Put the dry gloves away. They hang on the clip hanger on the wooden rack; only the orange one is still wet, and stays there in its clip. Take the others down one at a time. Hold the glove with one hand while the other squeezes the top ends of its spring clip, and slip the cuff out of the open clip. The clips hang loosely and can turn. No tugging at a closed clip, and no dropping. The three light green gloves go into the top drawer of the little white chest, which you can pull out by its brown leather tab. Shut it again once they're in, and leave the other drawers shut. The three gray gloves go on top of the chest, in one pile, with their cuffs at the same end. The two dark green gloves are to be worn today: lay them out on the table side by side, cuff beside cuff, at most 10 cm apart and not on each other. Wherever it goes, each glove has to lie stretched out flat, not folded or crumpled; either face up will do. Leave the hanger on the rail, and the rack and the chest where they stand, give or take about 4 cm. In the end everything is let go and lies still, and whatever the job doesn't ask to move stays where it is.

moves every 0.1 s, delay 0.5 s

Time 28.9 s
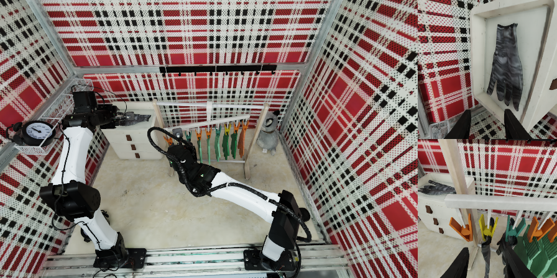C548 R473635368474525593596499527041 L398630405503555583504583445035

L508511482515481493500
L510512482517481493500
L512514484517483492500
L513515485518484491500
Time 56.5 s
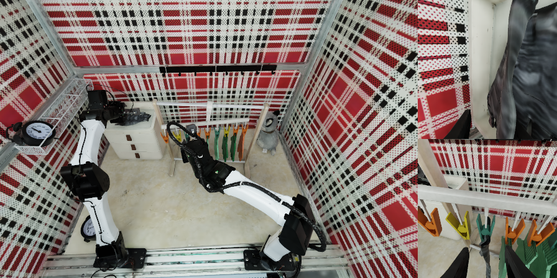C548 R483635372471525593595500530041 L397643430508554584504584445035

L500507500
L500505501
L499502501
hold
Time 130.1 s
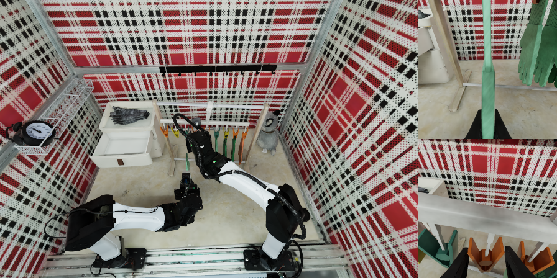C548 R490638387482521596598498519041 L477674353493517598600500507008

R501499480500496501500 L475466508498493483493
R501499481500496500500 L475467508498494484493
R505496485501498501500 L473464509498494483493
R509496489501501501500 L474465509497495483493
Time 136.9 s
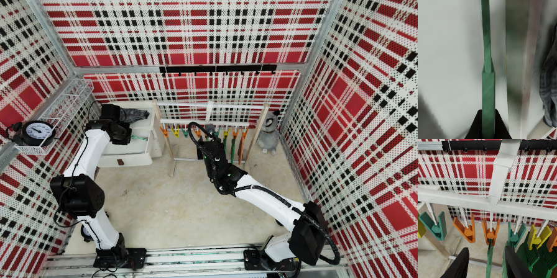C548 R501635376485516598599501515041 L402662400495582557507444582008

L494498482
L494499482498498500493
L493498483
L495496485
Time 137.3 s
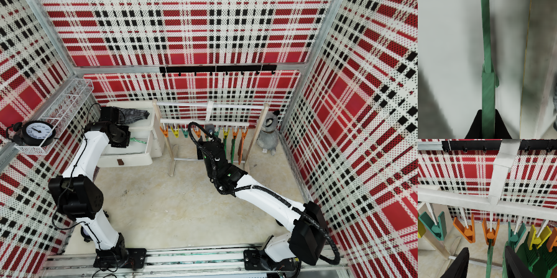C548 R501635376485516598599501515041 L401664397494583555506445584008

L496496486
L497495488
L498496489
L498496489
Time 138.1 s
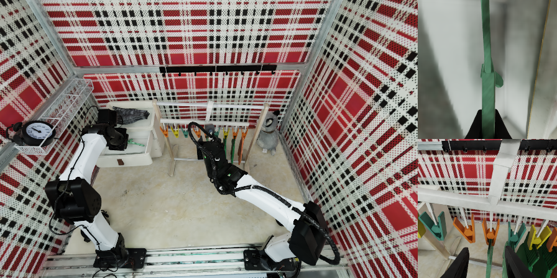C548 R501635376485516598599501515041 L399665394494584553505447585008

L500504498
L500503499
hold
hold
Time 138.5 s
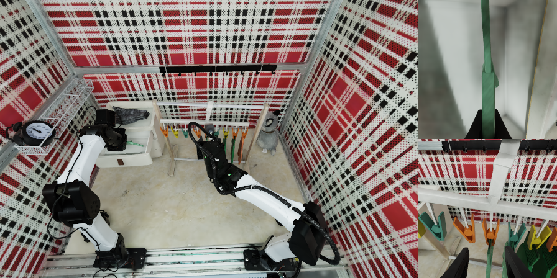C548 R501635376485516598599501515041 L399663392493584554504446584008

hold
hold
L500498505500500500525
L500496508500500500525
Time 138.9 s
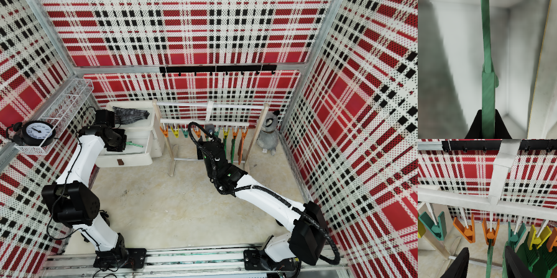C548 R501635376485516598599501515041 L399663391493584553504447585008

L500496508500500500519
L500499508
L501504505
L501506504
L501505505
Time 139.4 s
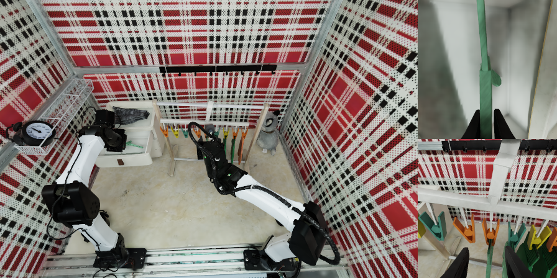C548 R501635376485516598599501515041 L399663391493584553504447585031

L501504505
L501504505
L501501503
hold
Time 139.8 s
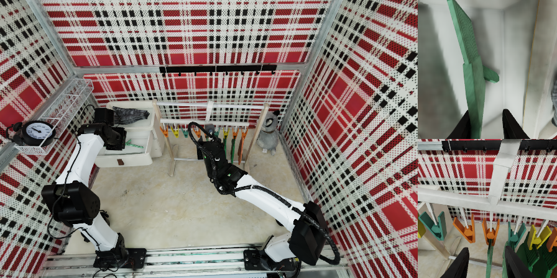C548 R501635376485516598599501515041 L399661392493584554504446584031

hold
hold
hold
hold
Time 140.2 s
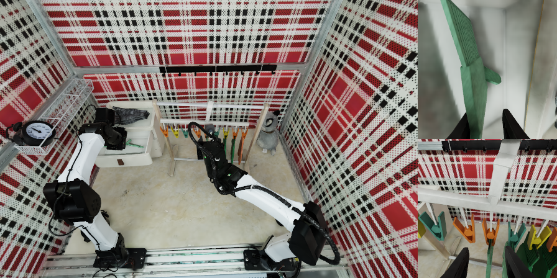C548 R501635376485516598599501515041 L398663393493585553504447585031

L499490493503499500500
L500480487505499501500
L500468480508499501500
L501458473511500502500
L500452468513499502500
L500453467513499502500
L500455468514499502500
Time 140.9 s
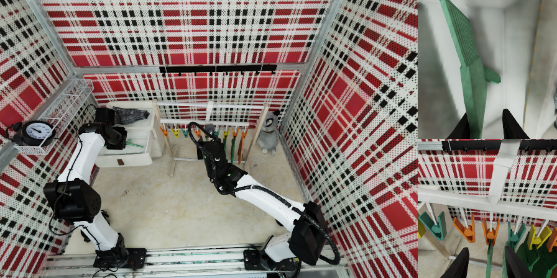C548 R501635376485516598599501515041 L398662393493584553504447585031

L500458468513499503500
L507471478514503508500
L514481489515506512500
L522491499516509516500
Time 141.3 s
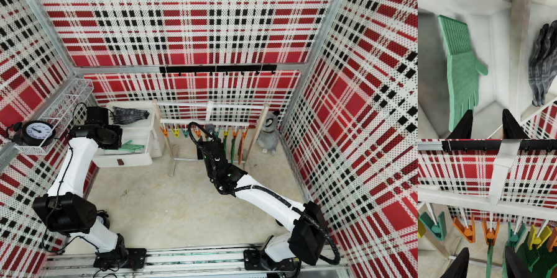C548 R501635376485516598599501515041 L399647385492576564504436577031

L527490507518511518500
L529486510521511519500
L530481510524511519500
L534481508525511519500
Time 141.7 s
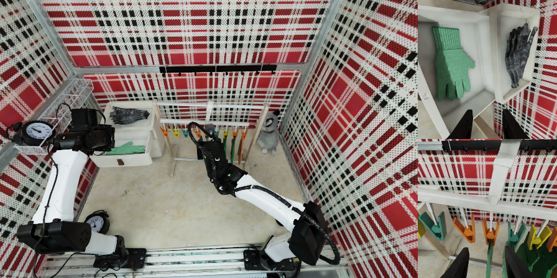C548 R501635376485516598599501515041 L401637377490567574509427568031

L536483507525510518500
L523482506521506514500
L522485505520505513500
L525488503519505513500
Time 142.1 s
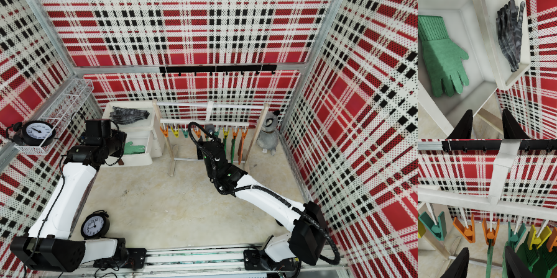C548 R501635376485516598599501515041 L413640378492556582530423556031

L527492500518505512500
L531496498516506512500
L528497498516504512500
L529500496516504513500
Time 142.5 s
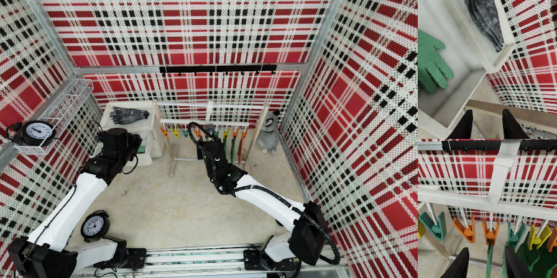C548 R501635376485516598599501515041 L424640380495542590547421540031

L531504495515504513500
L530508496514503513500
L530512496512503513500
L519506498510501510500
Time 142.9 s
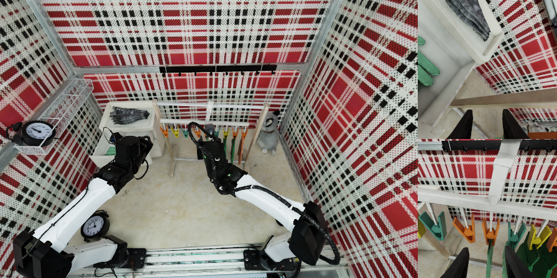C548 R501635376485516598599501515041 L436645379499533594560425527031

L519506496510501510500
L521507495510501511500
L528516492510502513500
L521514493507502510500
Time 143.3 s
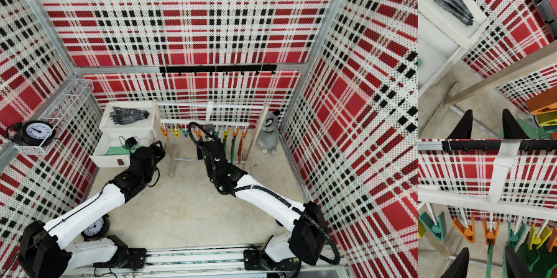C548 R501635376485516598599501515041 L448651377503525597572433515031

L520512493508501511500
L522508492509502511500
L527513490509502513500
L532518488509504516500
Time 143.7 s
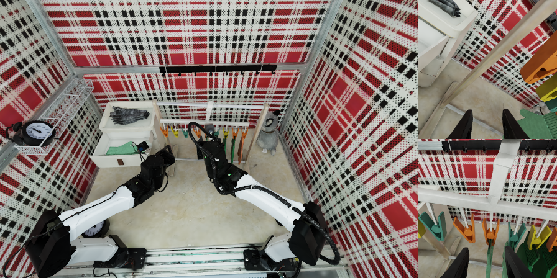C548 R501635376485516598599501515041 L458656375504520598580441509031

L531515488510503517500
L526509490510502515500
L528505490510502515500
L529503490510502516500
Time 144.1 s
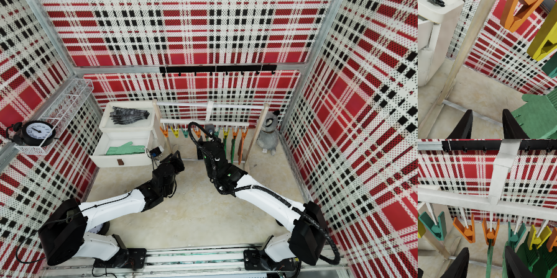C548 R501635376485516598599501515041 L467663373507517598588452502031

L526499492509502513500
L528495494510502513500
L526490496510501512500
L526491496510501512500
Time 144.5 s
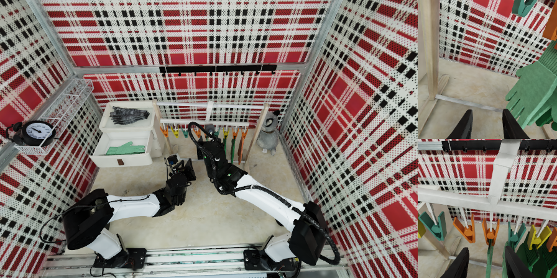C548 R501635376485516598599501515041 L479670370510513599595469495031

L518492496508501509500
L513491497507500508500
L512490498506500507500
L513490498505500506500
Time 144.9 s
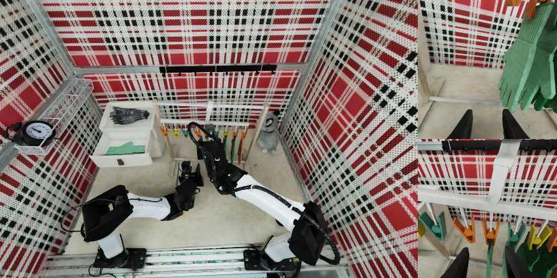C548 R501635376485516598599501515041 L489674368512508599598486489031

L512493497505500505500
L510495497504500505500
L509496498504500505500
L509495498503501504500
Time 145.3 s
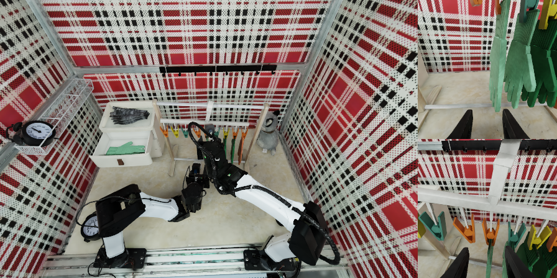C548 R501635376485516598599501515041 L495673367512504599599497488031

L509495498503501504500
L507496498503501503500
L505497498503500502500
L502498498
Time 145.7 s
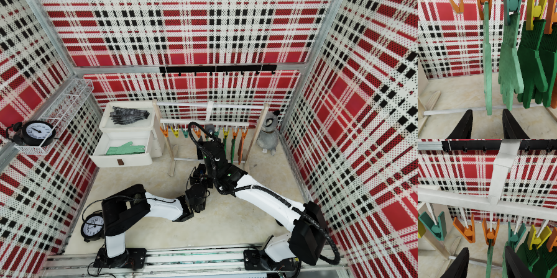C548 R501635376485516598599501515041 L499673367513502599599504487031

L501496498
L501495498
L501495498
L501497498
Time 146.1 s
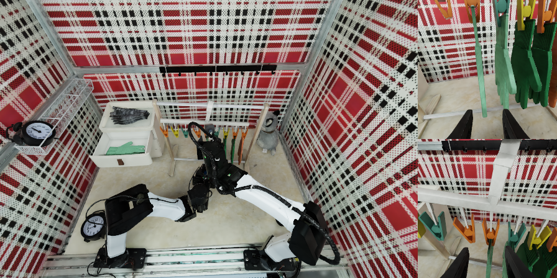C548 R501635376485516598599501515041 L501672367513501599599509487031

L501498499
hold
hold
hold
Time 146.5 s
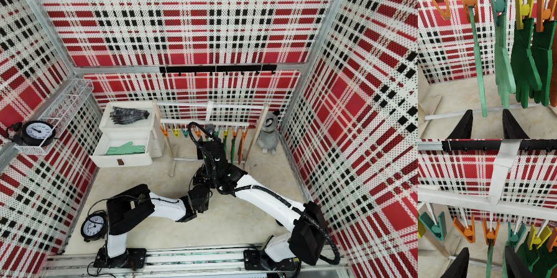C548 R501635376485516598599501515041 L501672367513500599599509487031

L498501511500498499500
L496500521500496498500
L496500528501494498500
L494499532501493498500
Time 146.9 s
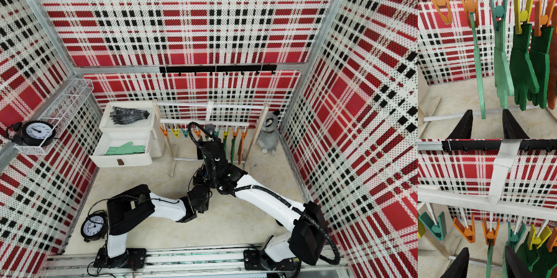C548 R501635376485516598599501515041 L501671366513499599599508487031

L495500531501494498500
L496500527501495498500
L496500519500496498500
L497501516500497499500
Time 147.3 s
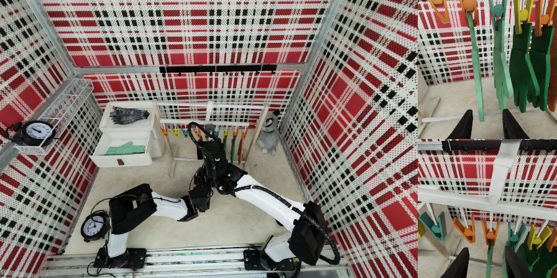C548 R501635376485516598599501515041 L502671370510498599599507490031

L497501514500497499500
L497502515
L496503513500497500500
L496502513
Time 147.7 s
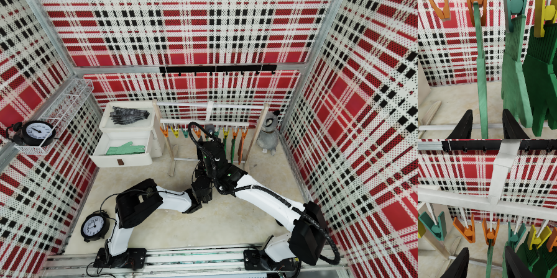C548 R501635376485516598599501515041 L501671378504497600600505496031

L497502513500498499500
L497501513
L497501513500498499500
L497502509
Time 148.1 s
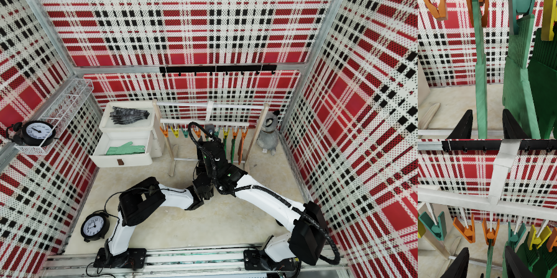C548 R501635376485516598599501515041 L501671381502496600600503498032

L497502507
L497502505
L497502505
L497502505
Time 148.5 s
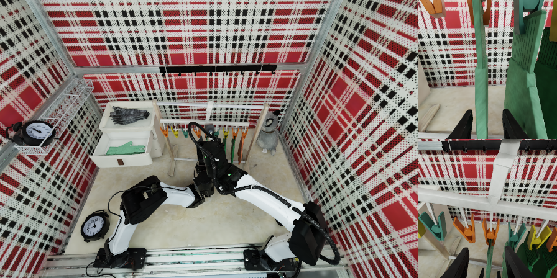C548 R501635376485516598599501515041 L501671384500495600600502500032

L497502505
L497502504
L499502502
L501502501499500500468
L502502500499501500468
L501501500500500500488
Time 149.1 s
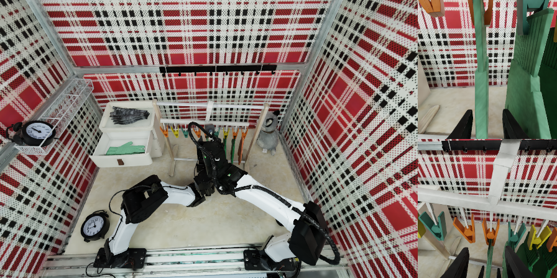C548 R501635376485516598599501515041 L501671385499495600600502501032

L501501499500500501493
L501501499500500501493
L501501499500500501493
hold
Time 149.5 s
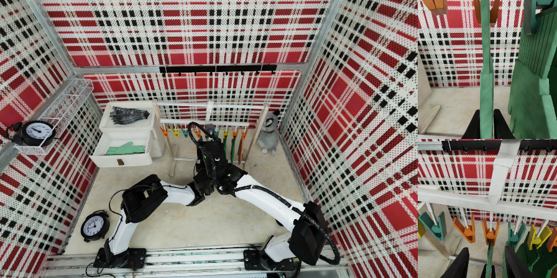C548 R501635376485516598599501515041 L500671386499496600600502502008

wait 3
R500502507499501499500
R500504514499502499500
R500506519498503498500
R500506520498503498500
R499503519
R499501517499502499500
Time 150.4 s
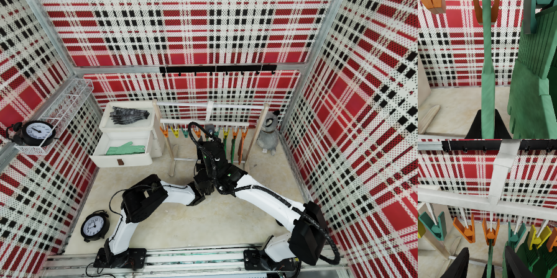C548 R501635377485516598599501515041 L500671386499495600600502502008

R499500511
R498500509500501500500
R499500508
R499500510500501500500
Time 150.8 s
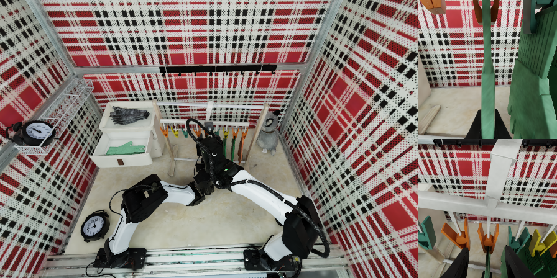C548 R501638383489518598599500511041 L500671386499495600600502502008

R499499508
R498498508
R498497508500501500500
R499497510
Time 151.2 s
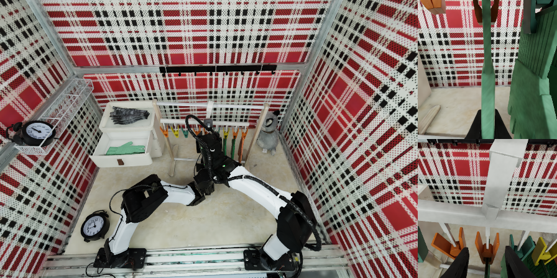C548 R501638387491519598600499509041 L500671386499495600600502502008

R499498507
R500500504
hold
hold
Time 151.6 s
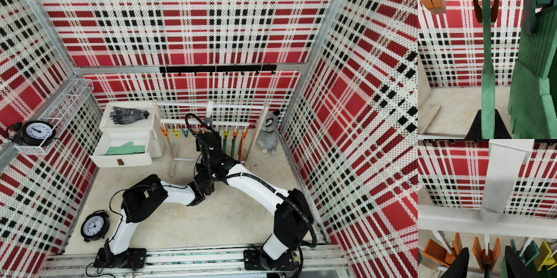C548 R501638389492519598600499508041 L500671386499495600600502502008

hold
R499500501500500500466
R499501501500500500466
R499501501500500500482
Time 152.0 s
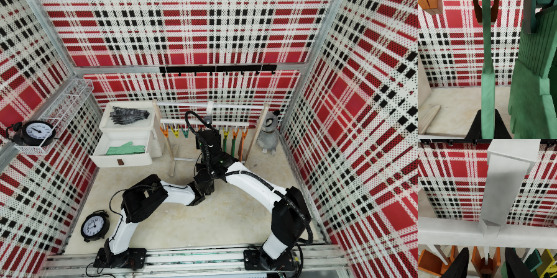C548 R501638391493518598600500507041 L500671386499495600600502502008

R499505500499500499488 L499498500
R498504499499500499488 L499495500
R499504499499500499488 L499495500
R499504500 L500495500
R500504500 L500495499
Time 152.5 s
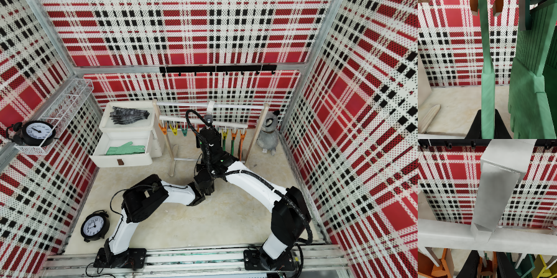C548 R501637391494518598600500506019 L500673386498496600600503502008

R500504500 L500495500
R500504500 L499495500
R500504500 L499495500
R500504500 L500496499
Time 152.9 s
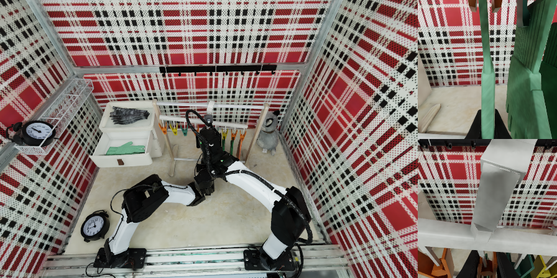C548 R501637391494518598600500506019 L500673386498496600600503502008

R499504500 L500496499
R499504500 L500496500
R499504500 L499496500
R499503500 L500496500
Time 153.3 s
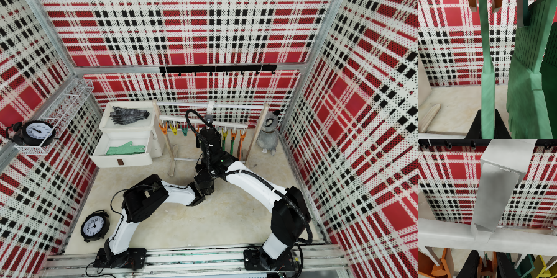C548 R502637391494517598600500506019 L500673386498496600600503502008

R499504500 L500496499
R499504499 L500496499
R499504499 L500496500
R499504499 L499496500
R499503499 L500496500
R499503500 L500497500
R499503500
R499503500
R500503500
R500503500
R500503500
R500503500
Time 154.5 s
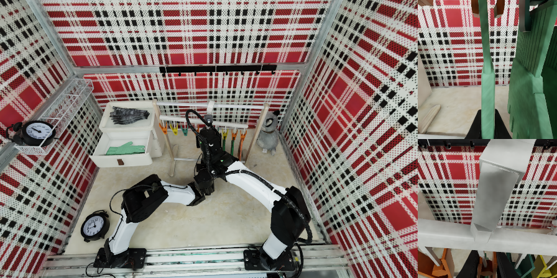C548 R502637392494517598600500506019 L500672386498496600600503502008

R500503500
R500503500
R500503500
R500503500 L500508499499501501493
R500503500 L500515499498501503493
R500503500 L500520492497502505493
R500503500 L501525485495503507493
R500503500 L501521475495505507493
R499503499 L503513466496507506493
R500503500 L503506458495509507493
R500502500 L503504456495509509493
R499502500 L502505470496506508493
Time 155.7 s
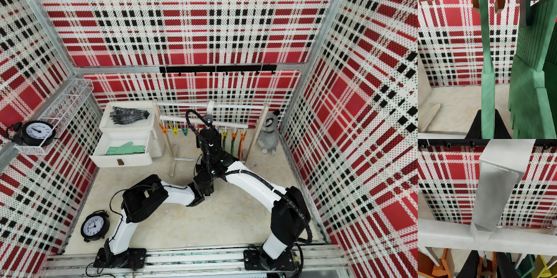C548 R502637392495517598600500506019 L499675385499497600600505501008

R500502500 L501513470494506511493
L498520467493507515493
L496522468492506516493
R499501500500500500523 L484512476493501508493
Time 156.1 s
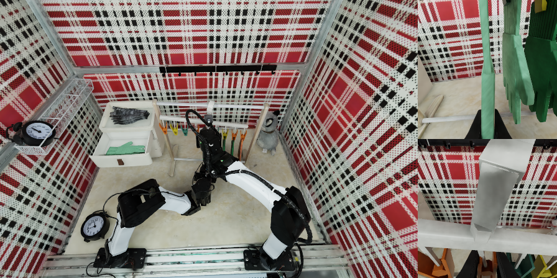C548 R502637392495517598600500505019 L500677372508502600599512492008

R499501500500500500523 L471505486493496500493
R500500500500500500517 L457503490492491495493
R503482499505501504500 L466504495494492496493
R504465499509501507500 L464501499495489494493
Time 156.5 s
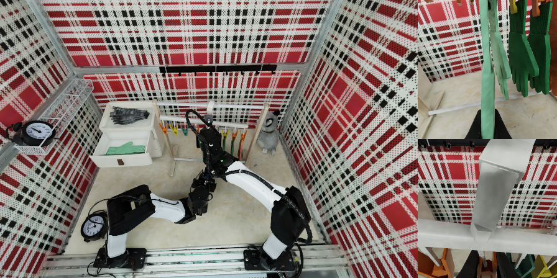C548 R502637392495517598600500505019 L501678362516507598597520483008

R504464499509501508500 L460501502496488494493
R504465499509501507500 L452498501496486493493
R504469499508501507500 L462498502497488494493
R503477500506501505500 L464495502498488493493
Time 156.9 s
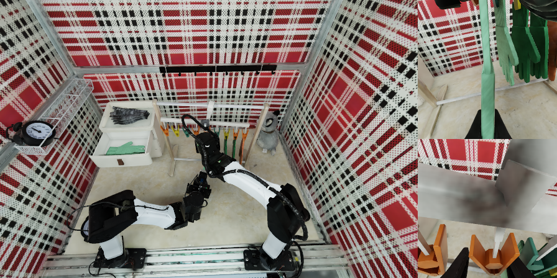C548 R500647391494527596599493508041 L493674357516511598598514483008

R501488501503501502500 L463496503497488494493
R501496502 L456493504497486493493
R501502495 L454486505498486491493
R501504489499499499500 L456486506498486492493
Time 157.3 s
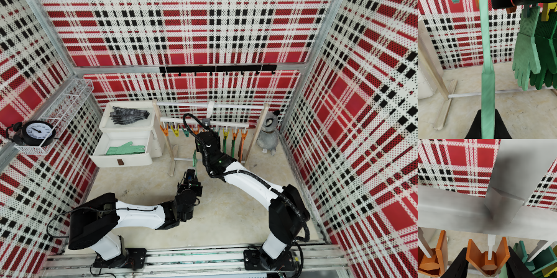C548 R501641391493522597600497507041 L483670357508512599600502491008

R501505482499498499500 L458488507497487493493
R501507483498497499500 L469496506497489497493
R500510482498497498500 L472491507497490496493
R499514483497497497500 L473484509497491495493
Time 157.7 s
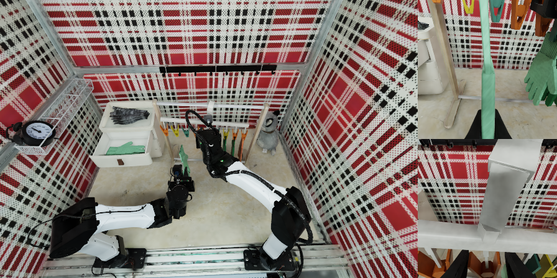C548 R501637391493518598600500507041 L473662358500511599599489501008

R498518480496496497500 L468475511498490493493
R499517484497497497500 L475479509498492494493
R501515484497497497500 L478482510497494495493
R502514483497497497500 L479484512495495497493
